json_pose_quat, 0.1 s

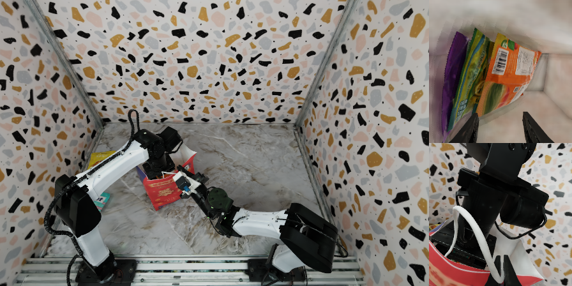R 259 36 286, 75 64 19, 52 -74 43, 4. L 309 129 168, 17 10 -98, 56 -83 1, 48. Camera -126 -71 888, 64 -1 -77, -1 -100 1
{"right": {"position": [0.259, 0.036, 0.286], "rotation": [0.100, -0.533, -0.349, -0.764], "gripper": 0.004}, "left": {"position": [0.309, 0.129, 0.168], "rotation": [0.024, -0.951, -0.292, -0.095], "gripper": 0.048}}

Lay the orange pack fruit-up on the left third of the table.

{"right": {"position": [0.260, 0.034, 0.287], "rotation": [0.095, -0.535, -0.345, -0.765], "gripper": 0.002}, "left": {"position": [0.298, 0.134, 0.142], "rotation": [0.045, -0.980, -0.175, -0.080], "gripper": 0.050}}
